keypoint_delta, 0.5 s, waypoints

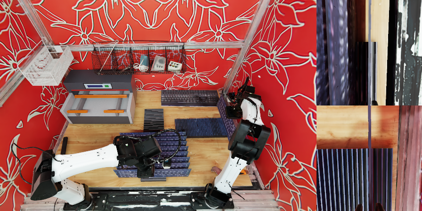R 411 745 537, -1 95 31, 100 1 1, 15. L -40 738 229, 33 94 0, 1 0 -100, 2. Camera 873, -1 76 64, 100 2 0

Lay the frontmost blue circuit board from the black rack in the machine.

R476453522504495518512493514 L491460495498500504498500496
